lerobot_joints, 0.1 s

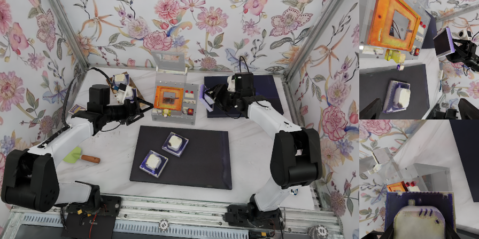R joints 13 97 68 -12 -28 50, 432 -124 174, 55 61 -57, -13 -61 -78, 51. L joints -8 76 46 -8 46 -42, 325 137 191, 45 -79 -42, -10 -51 85, 94. Camera -149 -29 865, 55 4 -83, 7 -100 1
{"right_j1.pos": 13.2, "right_j2.pos": 96.6, "right_j3.pos": 68.2, "right_j4.pos": -11.8, "right_j5.pos": -28.4, "right_j6.pos": 50.1, "right_grip.pos": 54, "left_j1.pos": -8.0, "left_j2.pos": 75.6, "left_j3.pos": 45.9, "left_j4.pos": -8.0, "left_j5.pos": 46.2, "left_j6.pos": -41.9, "left_grip.pos": 100}

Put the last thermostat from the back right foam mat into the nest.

{"right_j1.pos": 16.8, "right_j2.pos": 92.1, "right_j3.pos": 64.3, "right_j4.pos": 1.3, "right_j5.pos": -29.7, "right_j6.pos": 60.6, "right_grip.pos": 37, "left_j1.pos": -5.5, "left_j2.pos": 79.8, "left_j3.pos": 48.9, "left_j4.pos": 0.9, "left_j5.pos": 54.4, "left_j6.pos": -50.0, "left_grip.pos": 100}
